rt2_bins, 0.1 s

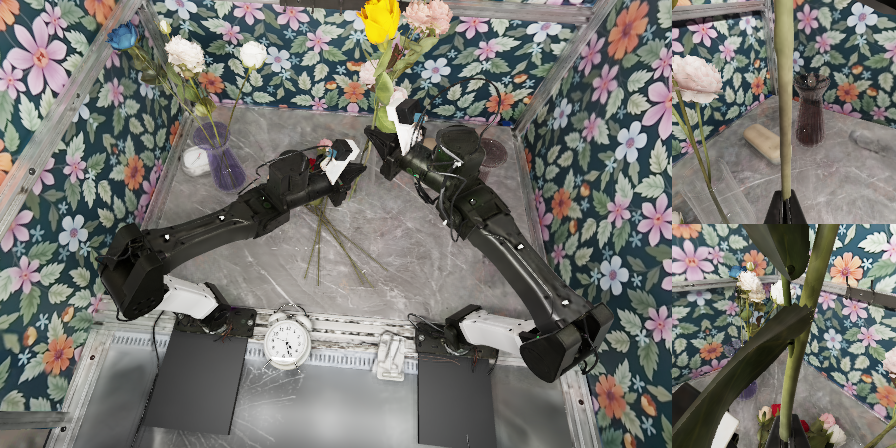R 300 -42 415, 61 79 -6, 79 -61 2, 3. L 297 -28 301, 57 -81 -15, -82 -56 -8, 3. Camera -183 -6 946, 46 3 -89, 8 -100 1

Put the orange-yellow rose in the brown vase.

0 128 128 128 128 128 128 255 128 128 128 128 128 128 175
